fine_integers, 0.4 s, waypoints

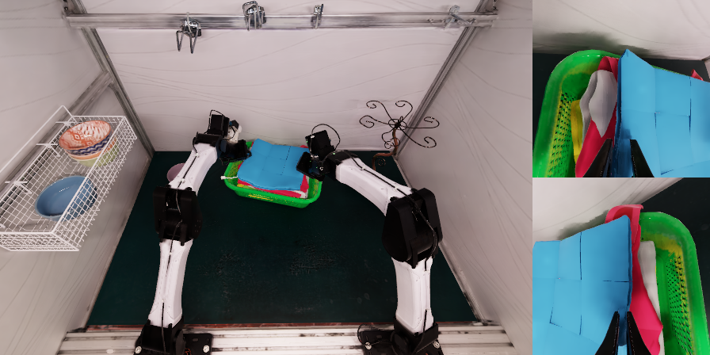R 534 -92 142, 63 17 -76, -27 -87 -42, 9. L 605 126 145, 50 -51 -70, -22 -85 47, 16. Camera -58 60 793, 64 -1 -77, -1 -100 0
53400,-9219,14187,-26152,5754,-8726,907,60486,12583,14541,24833,-1048,7666,1590

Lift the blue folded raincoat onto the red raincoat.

53337,-9325,13305,-26016,5973,-8619,0,60356,12677,13881,24908,-924,7502,0
